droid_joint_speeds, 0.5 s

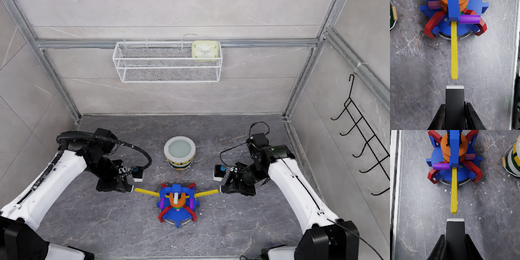R joints 10 77 65 -69 -31 -76, 228 -178 170, 3 53 -85, 100 -4 1, 21. L joints -16 83 75 -77 16 76, 238 190 171, 0 -30 -95, -100 4 -1, 21. Camera -120 -51 885, 65 -1 -76, -2 -100 0

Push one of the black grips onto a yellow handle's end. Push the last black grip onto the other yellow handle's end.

[0.00, 0.00, 0.00, 0.00, 0.00, 0.00, 0.88, 0.00, 0.00, 0.00, 0.00, 0.00, 0.00, 0.89]
